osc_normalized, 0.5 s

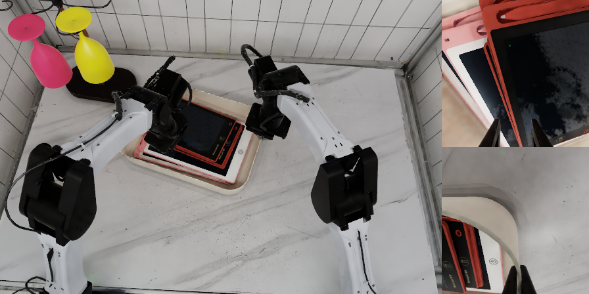R 436 -103 70, 0 7 -100, -30 -95 -6, 3. L 411 130 69, 17 -11 -98, 84 -51 20, 29. Camera 14 -3 877, 43 1 -90, 5 -100 1

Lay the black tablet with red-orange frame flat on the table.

[-0.005, -0.005, -0.012, -0.010, 0.016, -0.003, 1.00, -0.005, 0.039, -0.083, 0.001, 0.001, 0.006, 0.60]
